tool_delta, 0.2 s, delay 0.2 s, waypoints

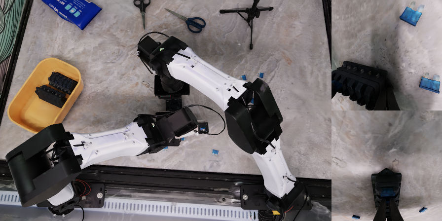R 2 794 304, 6 100 -4, 100 -6 0, 4. L 1 826 224, 20 88 43, 5 43 -90, 0. Camera 845, -3 95 31, 100 3 0

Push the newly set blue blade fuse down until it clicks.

R488520465502498510499 L486513501493493502501
